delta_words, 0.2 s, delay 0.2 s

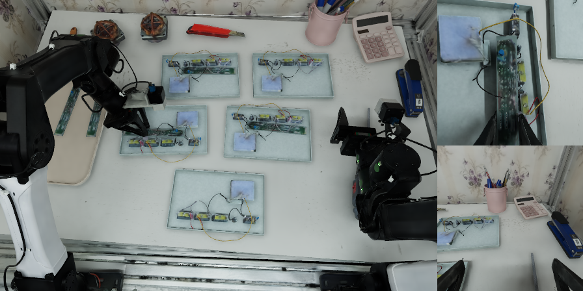R 309 590 345, 12 14 98, 99 -2 -12, 95. L -192 677 360, 48 84 -26, -6 -26 -96, 23. Camera 718, -1 91 42, 100 1 0

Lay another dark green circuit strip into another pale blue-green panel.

R right 0 L down 13 away 4 tipaway 1 ccw 1 close 7
